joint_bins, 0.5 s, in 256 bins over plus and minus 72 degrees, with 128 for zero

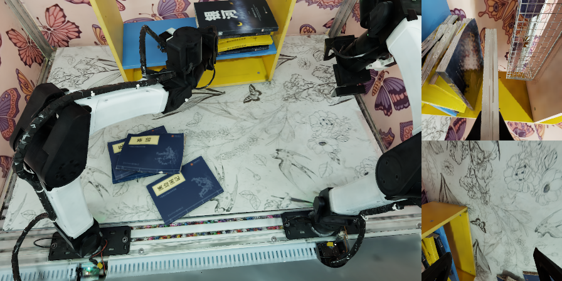R joints -9 83 88 -74 -4 79, 312 -339 230, 36 2 -93, -93 -6 -36, 94. L joints -44 109 77 28 -20 -92, 457 -50 266, 92 -39 -7, 7 -2 100, 13. Camera -115 2 710, 49 -4 -87, -8 -100 0

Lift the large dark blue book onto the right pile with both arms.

128 128 128 128 128 128 255 135 146 152 121 135 128 0
